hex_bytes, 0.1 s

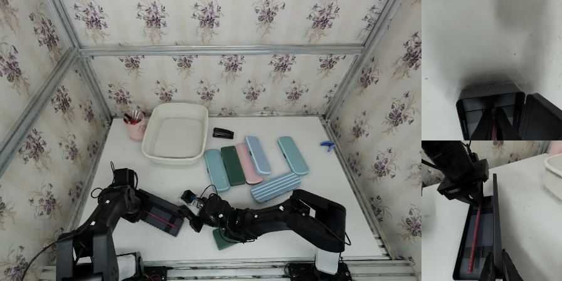R -97 791 344, -85 38 37, 42 4 91, 8. L -257 852 371, 6 96 27, 42 -27 86, 4. Camera 878, 0 77 64, 100 -1 0

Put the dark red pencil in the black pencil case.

800800800800800800FFF800800800800800800C6F
